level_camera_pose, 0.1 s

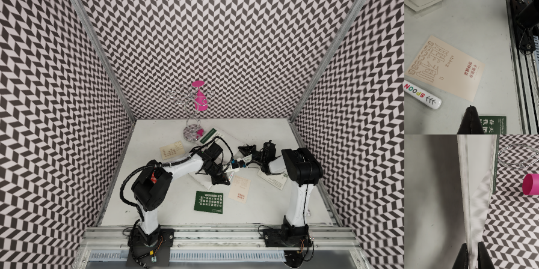R 220 840 564, -70 29 65, -19 -96 22, 9. L 115 787 326, 66 70 -27, 0 -37 -93, 0. Camera 881, -1 78 63, 100 1 0
R555710391430529565481404522009 L529697331566570473500463407000

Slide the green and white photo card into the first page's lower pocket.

R555709390429529565480404521003 L529697332566570473500464407000
